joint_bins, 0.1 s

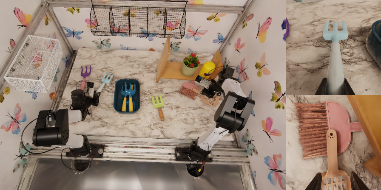R joints -22 104 74 -43 -19 -79, 383 -398 74, 36 21 -91, 82 -54 21, 46. L joints 7 83 18 34 21 10, 338 283 59, 82 -25 -50, -28 -96 3, 26. Camera -126 -6 914, 48 0 -88, 3 -100 2

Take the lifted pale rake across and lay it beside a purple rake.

128 128 128 128 128 128 125 127 134 127 137 122 125 42
